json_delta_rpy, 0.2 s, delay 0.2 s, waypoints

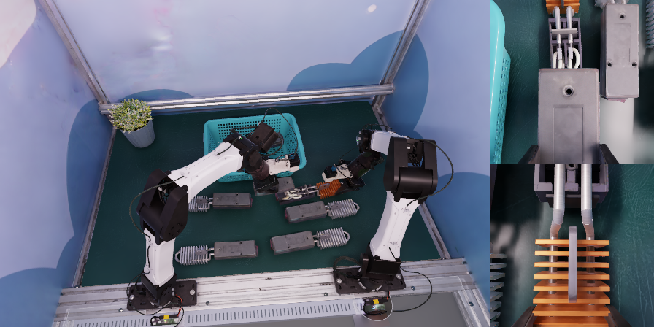R 317 -281 23, -9 51 -85, 98 18 1, 53. L 278 -48 136, 2 -44 -90, -99 -12 4, 45. Camera -193 48 936, 57 -1 -82, -7 -100 -3

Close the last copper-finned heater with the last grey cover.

{"right": {"position": {"x": 0.4, "y": 0.5, "z": 0.4}, "rotation": {"roll": 0.2, "pitch": 0.1, "yaw": 0.3}, "grip": 0.40}, "left": {"position": {"x": 19.2, "y": -52.6, "z": 6.6}, "rotation": {"roll": -3.3, "pitch": -4.2, "yaw": 1.7}, "grip": 0.33}}
